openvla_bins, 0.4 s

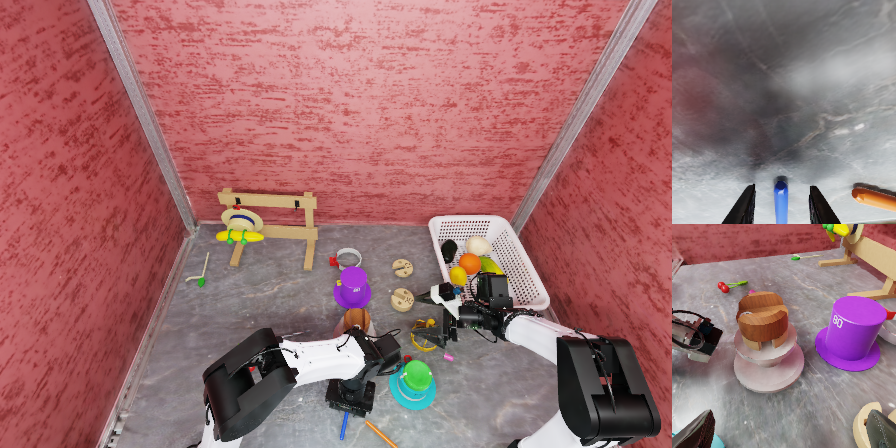R 207 226 837, -93 6 36, 22 -70 68, 87. L 28 434 786, -6 80 59, 97 19 -15, 29. Camera 888, 2 -69 -72

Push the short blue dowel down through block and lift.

128 128 128 128 128 128 248 128 128 128 128 128 128 79
